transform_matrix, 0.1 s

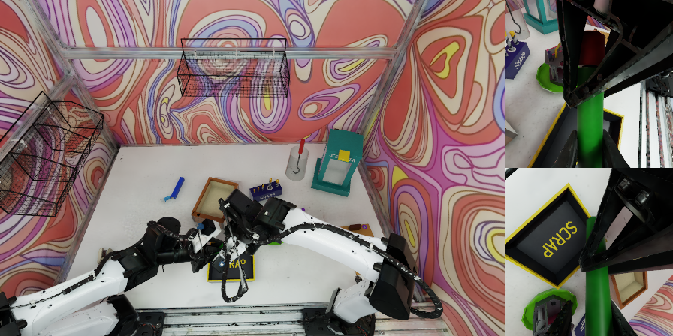R 188 -9 177, 22 37 -90, 56 71 42, 35. L 172 32 154, 25 -86 -44, -93 -34 13, 20. Camera -124 -49 874, 64 -2 -77, -3 -100 0
right matrix: -0.798 0.560 0.221 0.188 0.601 0.711 0.366 -0.009 0.047 0.425 -0.904 0.177; gripper: 0.035
left matrix: 0.256 -0.934 0.250 0.172 -0.380 -0.336 -0.862 0.032 0.889 0.126 -0.441 0.154; gripper: 0.020

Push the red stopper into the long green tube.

right matrix: -0.777 0.574 0.260 0.197 0.630 0.698 0.340 -0.031 0.014 0.427 -0.904 0.194; gripper: 0.036
left matrix: 0.313 -0.920 0.237 0.167 -0.438 -0.361 -0.823 0.041 0.843 0.154 -0.516 0.134; gripper: 0.000
